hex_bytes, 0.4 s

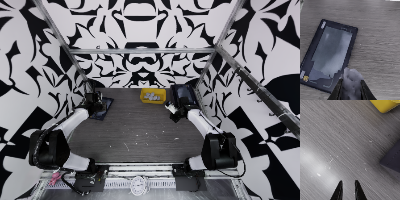R 172 699 387, -31 90 32, 73 1 69, 21. L -371 675 466, -6 78 62, 100 0 10, 29. Camera 801, 0 78 62, 100 -1 0

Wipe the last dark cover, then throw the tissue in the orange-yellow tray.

800800800800800800C628B3A2A8667908AA889FFF
